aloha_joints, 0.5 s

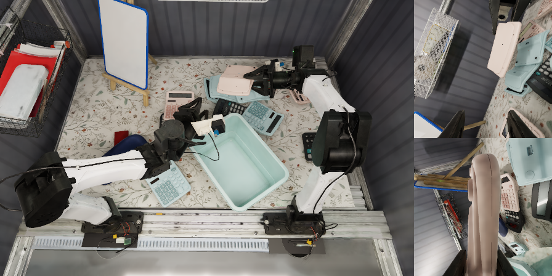R joints -1 107 84 -29 -66 55, 436 -151 214, 25 91 -32, -32 -24 -92, 29. L joints -55 80 41 34 -30 61, 309 5 237, 90 -43 -10, -28 -37 -89, 45. Camera -126 -18 870, 46 1 -89, 1 -100 0
[-0.965, 1.401, 0.712, 0.585, -0.518, 1.072, 0.50, -0.010, 1.865, 1.471, -0.504, -1.143, 0.953, 0.33]

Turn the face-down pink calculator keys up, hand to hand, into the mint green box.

[-0.965, 1.401, 0.712, 0.587, -0.518, 1.072, 0.49, 0.126, 1.928, 1.794, -0.990, -1.058, 1.385, 0.00]
